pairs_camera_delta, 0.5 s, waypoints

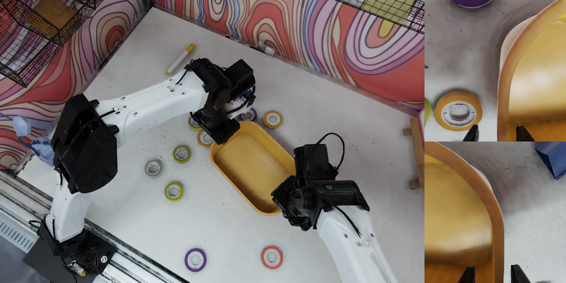R 177 150 670, -5 25 97, 65 74 -16, 30. L 21 -14 739, 13 43 89, 65 65 -41, 29. Camera 742, -1 -37 -93

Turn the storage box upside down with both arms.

R: position x=-1 y=+7 z=+7 rotation rx=+0.3 ry=-0.1 rz=-0.1 grip=-13 | L: position x=+2 y=+3 z=+2 rotation rx=+0.5 ry=-0.1 rz=-0.3 grip=-13
